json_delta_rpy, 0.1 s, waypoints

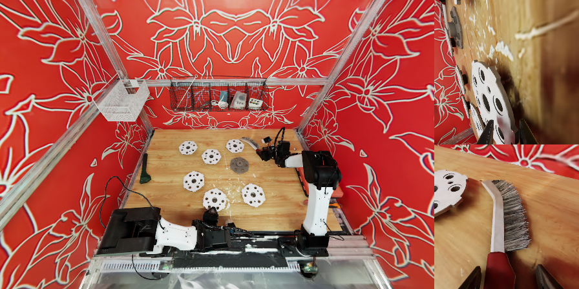R 536 -230 17, 72 46 -52, 53 -85 -2, 57. L 142 89 31, 79 -17 -59, -57 12 -81, 23. Camera -60 64 791, 64 1 -76, 0 -100 -1

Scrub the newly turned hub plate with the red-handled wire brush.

{"right": {"position": {"x": 1.0, "y": 5.4, "z": 1.5}, "rotation": {"roll": -0.8, "pitch": -0.8, "yaw": 0.0}, "grip": 0.60}, "left": {"position": {"x": -1.5, "y": 5.4, "z": -4.6}, "rotation": {"roll": 0.3, "pitch": -0.3, "yaw": 0.2}, "grip": 0.19}}
